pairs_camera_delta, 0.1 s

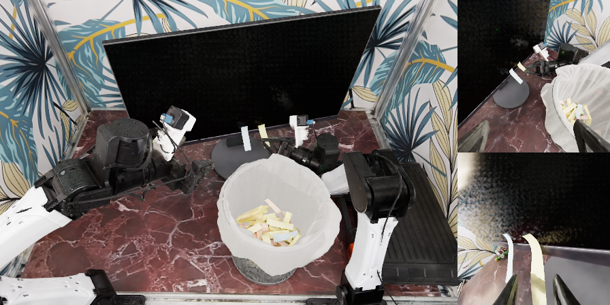R 116 -34 954, -83 -42 37, 47 -15 87, 37. L -71 0 663, 66 -23 71, 69 55 -46, 92. Camera 867, 0 -65 -76

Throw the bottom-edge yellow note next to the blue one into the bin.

R: position x=+2 y=-4 z=+0 rotation rx=+0.1 ry=+0.5 rz=-0.2 grip=-21 | L: rotation rx=+0.0 ry=+0.1 rz=+0.0 grip=+1
